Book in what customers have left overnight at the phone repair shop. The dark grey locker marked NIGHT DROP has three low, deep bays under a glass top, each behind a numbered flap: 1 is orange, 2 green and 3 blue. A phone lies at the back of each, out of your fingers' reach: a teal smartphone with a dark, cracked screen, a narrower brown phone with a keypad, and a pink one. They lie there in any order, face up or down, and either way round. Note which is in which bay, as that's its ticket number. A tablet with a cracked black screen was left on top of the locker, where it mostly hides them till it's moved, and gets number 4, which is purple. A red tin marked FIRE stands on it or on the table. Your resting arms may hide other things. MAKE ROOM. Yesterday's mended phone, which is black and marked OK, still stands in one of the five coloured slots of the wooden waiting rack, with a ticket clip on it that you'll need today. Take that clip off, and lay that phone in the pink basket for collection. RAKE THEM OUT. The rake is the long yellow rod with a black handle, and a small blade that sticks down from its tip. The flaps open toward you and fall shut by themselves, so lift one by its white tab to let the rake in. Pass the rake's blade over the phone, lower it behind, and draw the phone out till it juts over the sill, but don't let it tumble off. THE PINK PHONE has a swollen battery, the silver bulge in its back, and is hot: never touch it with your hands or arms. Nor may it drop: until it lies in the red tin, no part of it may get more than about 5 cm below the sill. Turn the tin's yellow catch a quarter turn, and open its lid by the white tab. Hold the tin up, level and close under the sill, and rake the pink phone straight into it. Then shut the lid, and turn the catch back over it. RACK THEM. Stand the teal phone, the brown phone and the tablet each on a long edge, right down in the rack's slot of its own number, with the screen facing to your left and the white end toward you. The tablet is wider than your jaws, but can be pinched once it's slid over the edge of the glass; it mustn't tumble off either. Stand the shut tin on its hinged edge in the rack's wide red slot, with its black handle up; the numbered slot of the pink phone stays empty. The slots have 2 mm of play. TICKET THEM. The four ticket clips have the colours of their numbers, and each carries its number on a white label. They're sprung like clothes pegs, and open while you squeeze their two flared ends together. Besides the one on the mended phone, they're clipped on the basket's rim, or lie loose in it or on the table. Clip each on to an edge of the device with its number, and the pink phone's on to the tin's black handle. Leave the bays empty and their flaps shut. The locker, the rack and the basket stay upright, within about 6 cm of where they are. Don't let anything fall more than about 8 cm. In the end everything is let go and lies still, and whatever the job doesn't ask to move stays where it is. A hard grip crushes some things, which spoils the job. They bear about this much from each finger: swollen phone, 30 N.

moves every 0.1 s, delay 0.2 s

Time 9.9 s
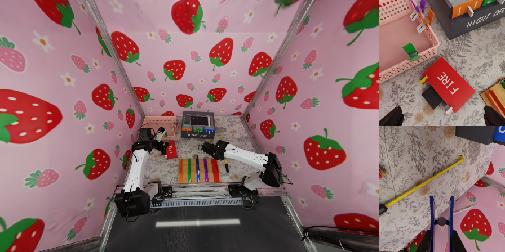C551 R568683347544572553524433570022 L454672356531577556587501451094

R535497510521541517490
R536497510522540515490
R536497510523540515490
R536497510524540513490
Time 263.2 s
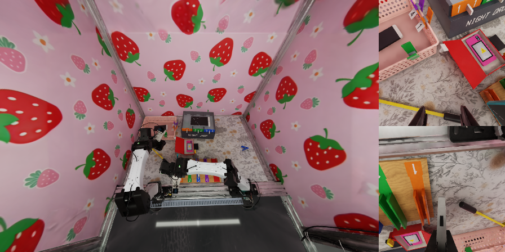C551 R482695307486596523401485501009 L454673355531578555587500451040

R521510501501497486491
R521509501501497487491
R521508500500498487491
R520508500500498488491
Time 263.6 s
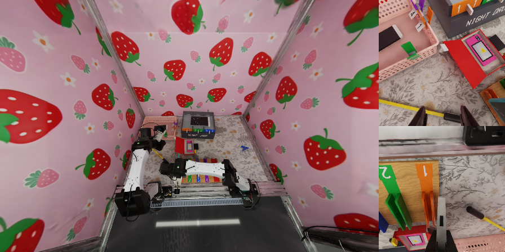C551 R483696307489597523401489500009 L454673355531578555587500451040

R520508500500498488491
R519508500500498489491
R517505500500499490491
R513502500500499493491
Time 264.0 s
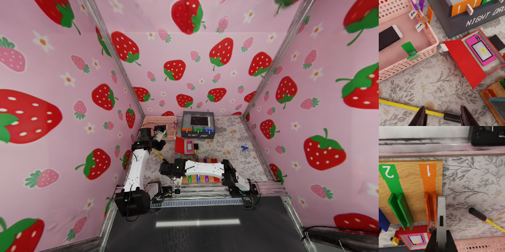C551 R485698307493597523400493498009 L454673355531578555587500451040

R510500500500500495491
R507499500
R504499500
hold
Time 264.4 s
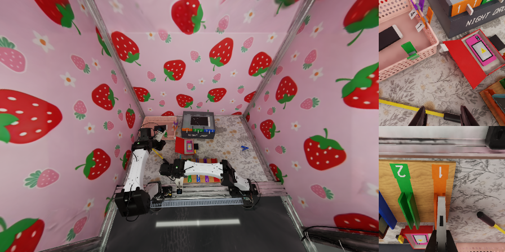C551 R488698307499597523400500497009 L454673355531578555587500451040

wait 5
R498500500
R497501500
R497501500
R498503500
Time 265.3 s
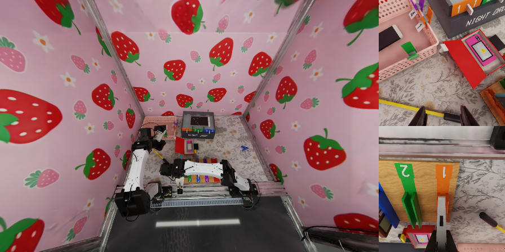C551 R488698307499597523400500497009 L454673355531578555587500451040

R499506499
R500509499
R500509500
R500510500499500498491
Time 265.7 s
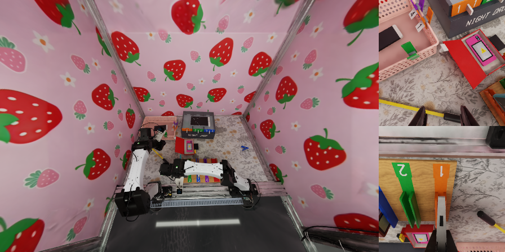C551 R487698308499597523400499497009 L454673355531578555587500451040

R500513500
R500514500499500497491
R499514500499500497491
R499514500
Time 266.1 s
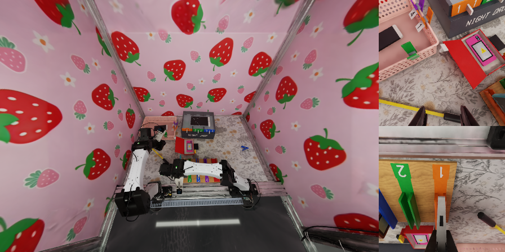C551 R487699308500597523400500497009 L454673355531578555587500451040

R499511500
R499509499
R499509499
R499509499
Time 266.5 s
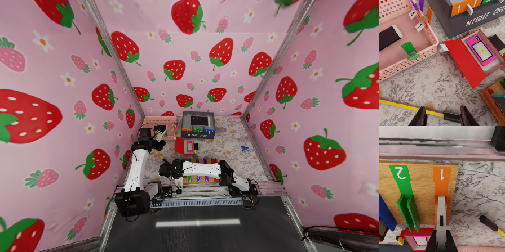C551 R487701308501597523400501497009 L454673355531578555587500451040

R499509499
R499509499
R499509499
R500509499
R500508499
R501507499
R500506498
R500506497
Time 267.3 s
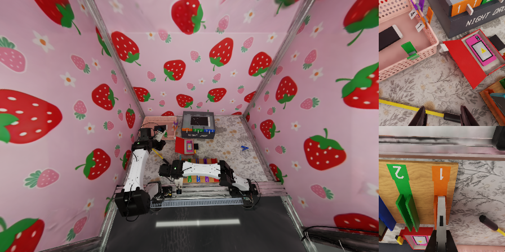C551 R487701308501597525400502497009 L454673355531578555587500451040

R500506497
R500505497
R500505498
R500504498
R500504498
R500503498
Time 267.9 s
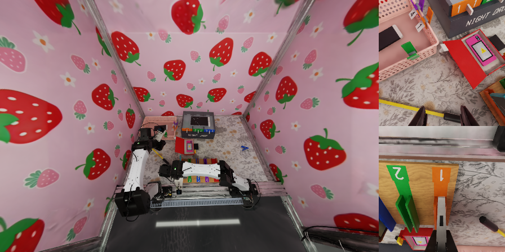C551 R487702308501597524400502497009 L454673355531578555587500451040

R500503498
R500503499
R500502499
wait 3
R501502500500501502491
R502503500500501505491
R501503500502501505491
R500504500504501503492
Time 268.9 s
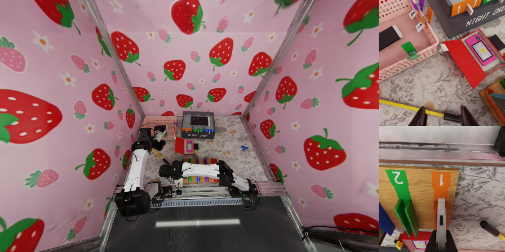C551 R487704307501597523400501497009 L454673355531578555587500451040

R500506499505501501491
R500509499506501501491
R501510500506501500491
R499508501506501500491
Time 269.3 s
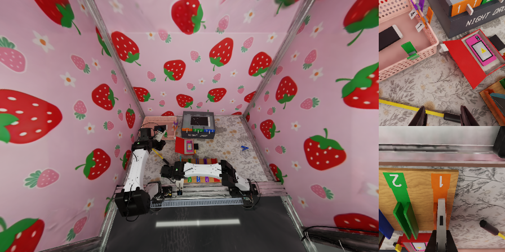C551 R488705307498597524400499498009 L454673355531578555587500451040

R498493502507500502492
R498488502507500502492
R498489502507500502492
R498489503507500502491
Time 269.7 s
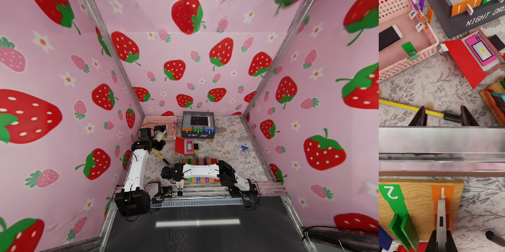C551 R488710306500597523400500499009 L454673355531578555587500451040

R498489502507500502518
R498489502507500502518
R498489503507500502515
R499486503506500502500
R500485505506500501500
R501486506504500501500
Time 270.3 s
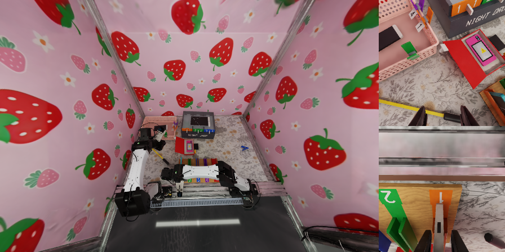C551 R487711305499597525400500498025 L454673355531578555587500451040

R501468499503499506500
R500449491502497511500
R500452490501497510500
R501463492501498508500
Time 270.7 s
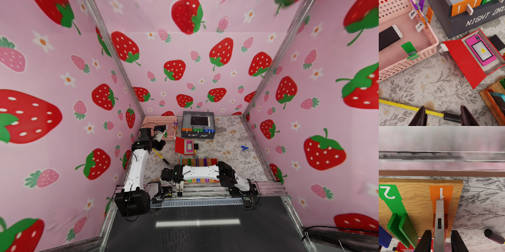C551 R487708306497596528400498497025 L454673355531578555587500451040

R503485497
R504498500
R504500500
R503500500
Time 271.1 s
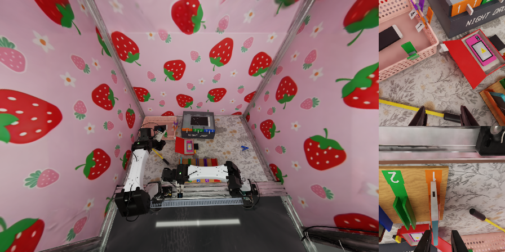C551 R487698304489595529401490496025 L454673355531578555587500451040

R503499500
R502498500
R501498500
R501497500
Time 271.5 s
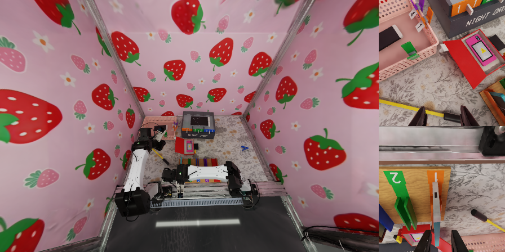C551 R487699304490595529401491496025 L454673355531578555587500451040

R500497500
R500497500
R500497500
R500498500
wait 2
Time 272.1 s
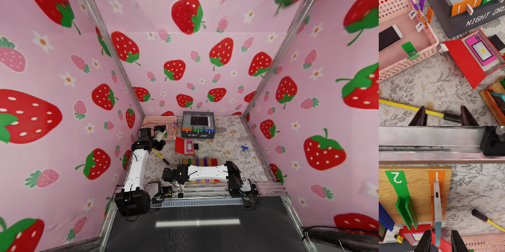C551 R487698304490595529401491496025 L454673355531578555587500451040

hold
hold
R507496511492510506540
R514490522486519512540
R519484532481528519539
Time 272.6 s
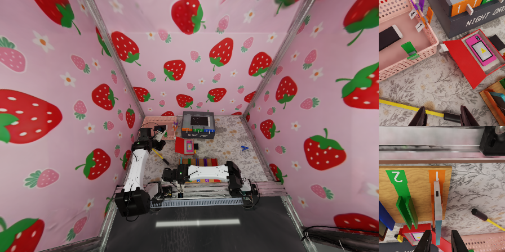C551 R488699304490595529401491496043 L454673355531578555587500451040

R516478537479532524518
R511481534478532527510
R507486530477530528500
R506492531476529528500
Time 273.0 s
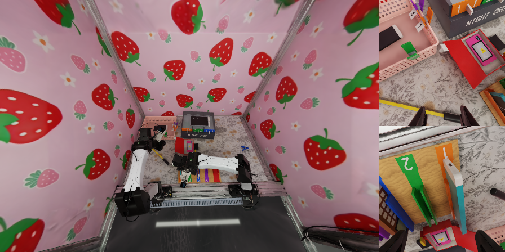C551 R499693317481597515407477530081 L454673355531578555587500451040

R505493533476529529500
R504493535477528531500
R503491535478526532500
R502491536480524533500
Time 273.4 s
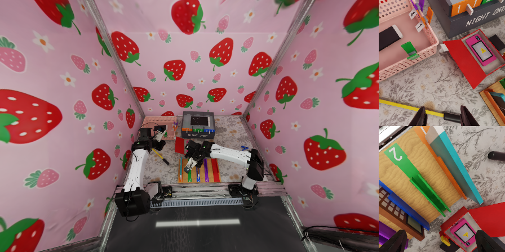C551 R509693329463593503429470564082 L454673355531578555587500451040

R501489537482523534500
R502491539484521535500
R502491540485519535500
R503492543487517535500
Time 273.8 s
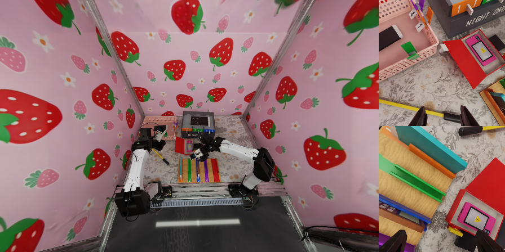C551 R516695341442581500460471587082 L454673355531578555587500451040

R503492544489515535500
R506495546490513535500
R508499547491511535500
R511508549490509534500
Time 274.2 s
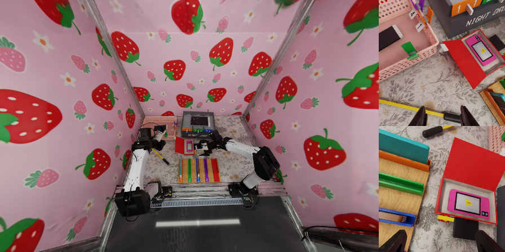C551 R523697353422562505488477597082 L454673355531578555587500451040

R513512549490508533500
R506519537491504525500
R499524525492500518500
R493524512494497511500
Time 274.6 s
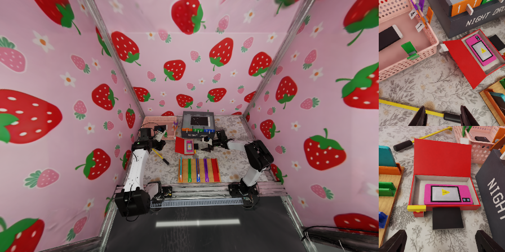C551 R530705369410542511509492599082 L454673355531578555587500451040

R491524506495496507500
R492516506497497505500
R492510507499498504500
R494506507500498504500
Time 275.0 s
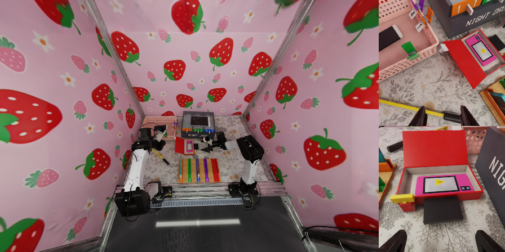C551 R530715370408538507508502600082 L454673355531578555587500451040

R494505506500498503500
R495503505501498503500
R495502504501498503500
R495502503501498503500
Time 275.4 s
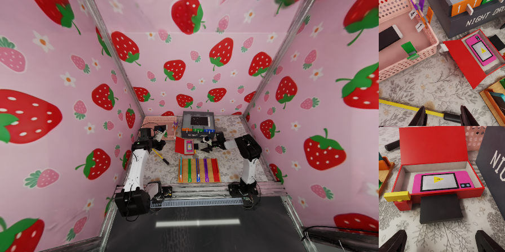C551 R529716370408538507508503600082 L454673355531578555587500451040

R495502504501498503500
R495502504501498503500
R496502503501498503500
R497500501
R498499500
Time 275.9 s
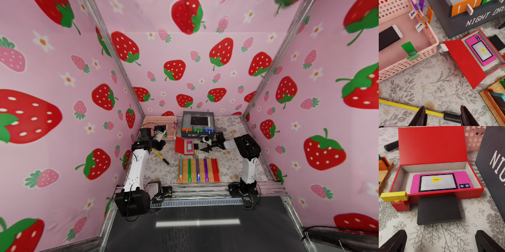C551 R529717371407537506508503600082 L454673355531578555587500451040

R499499500
hold
hold
hold
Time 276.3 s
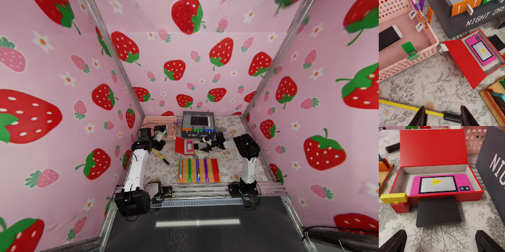C551 R528716371406535505506502600082 L454673355531578555587500451040

hold
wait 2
R493505499499499499511
R486510499499497500511
R482511499499496500506
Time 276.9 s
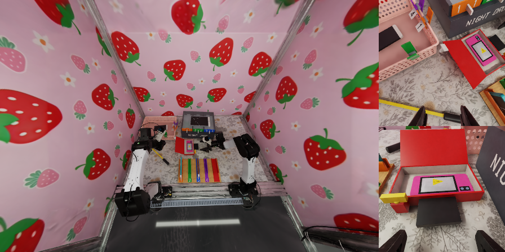C551 R528717371406535505506502600086 L454673355531578555587500451040

R483510498500496500500
R484505499501497500500
R483502501502497500500
R484501501501497500487
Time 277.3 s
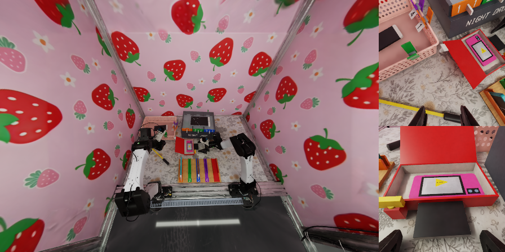C551 R522720370406535500501503600092 L454673355531578555587500451040

R486501501501497500487
R491502500500498500484
R494503500500499499492
R497503499499499499495
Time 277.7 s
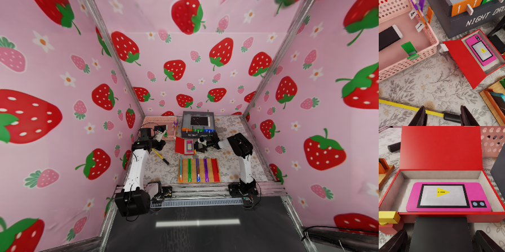C551 R517720371406534497498501600076 L454673355531578555587500451040

R498502498
R499502498
R500503498
R500503498499500499460
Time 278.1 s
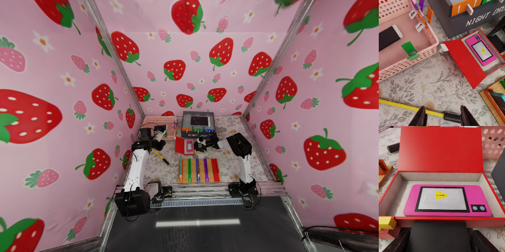C551 R517720371406534497497501600072 L454673355531578555587500451040

R500503498499500499460
R500502498499500499460
R500502498499500499460
R500503498499500499460
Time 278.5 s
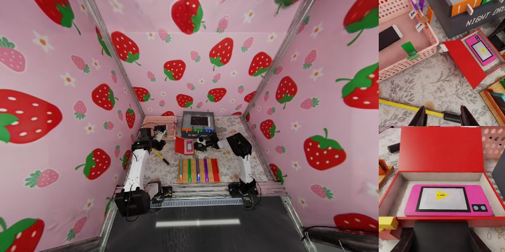C551 R517720371406534497497501600060 L454673355531578555587500451040

R500495498
R500487498
R500488498
R500488498
R500489499
